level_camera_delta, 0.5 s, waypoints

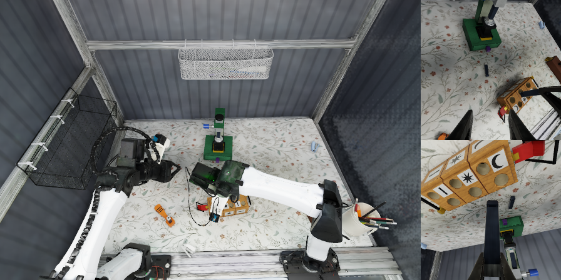R 39 695 348, 3 89 46, -95 -11 28, 17. L -140 626 387, 53 67 52, 84 -35 -41, 39. Camera 880, -1 77 63, 100 1 0

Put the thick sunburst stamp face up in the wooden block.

R515524500502501488485 L500500500500500500499
